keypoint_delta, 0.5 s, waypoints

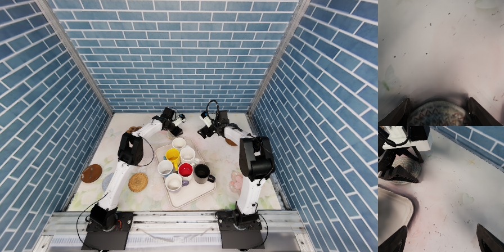R 101 692 551, -54 66 52, 70 1 71, 86. L -73 787 614, 44 82 36, 63 0 -78, 75. Camera 801, 1 77 64, 100 -1 0

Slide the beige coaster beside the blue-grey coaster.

R501500500496500496502500502 L445504471449531463451533453
